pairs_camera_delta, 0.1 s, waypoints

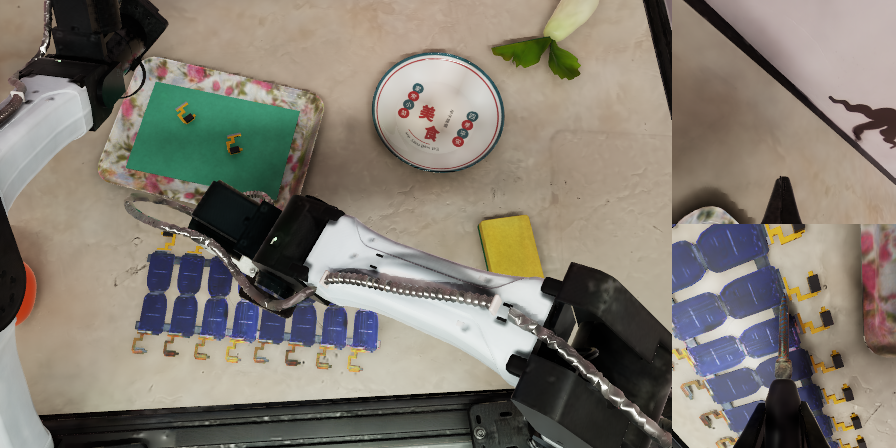R -76 65 694, -19 19 96, 41 -88 26, 23. L -272 -301 767, 3 -64 76, 73 -51 -46, 0. Camera 750, 2 -27 -96

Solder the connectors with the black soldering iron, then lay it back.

R: position x=-7 y=-10 z=-22 rotation rx=+1.7 ry=-3.1 rz=+0.9 grip=-23 | L: position x=+1 y=+0 z=+0 rotation rx=-0.1 ry=+0.2 rz=+0.1
